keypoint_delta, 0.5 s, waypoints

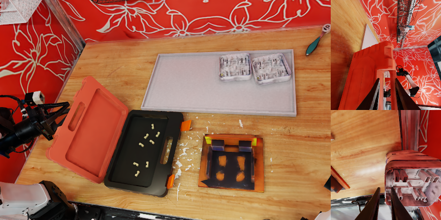R 325 575 265, -1 100 -1, 90 0 -43, 23. L -423 510 434, 83 13 55, 19 -98 -5, 32. Camera 705, -21 79 58, 97 26 0

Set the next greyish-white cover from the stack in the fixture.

R499504503497499502506499499 L500499500501496500499505500
